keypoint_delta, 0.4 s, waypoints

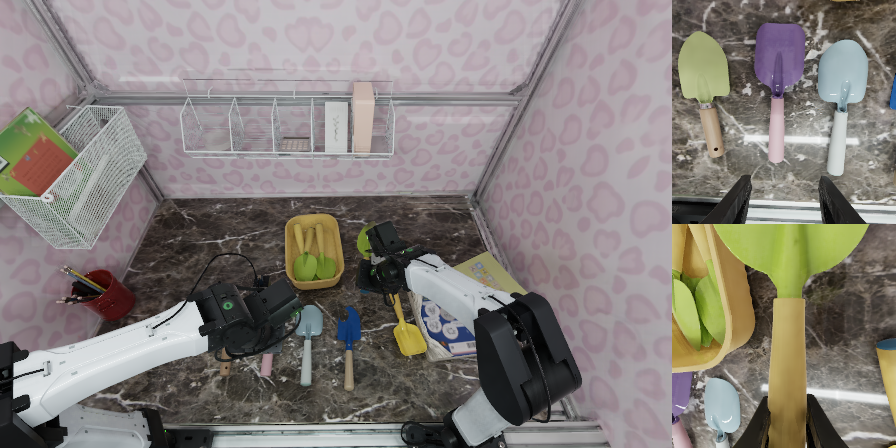R 75 713 390, -29 90 32, 94 33 -8, 24. L -155 664 229, -2 97 25, 100 1 2, 48. Camera 803, 0 77 64, 100 0 0

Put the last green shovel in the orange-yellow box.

R508493489459439543408422570 L416456527494502499503504489
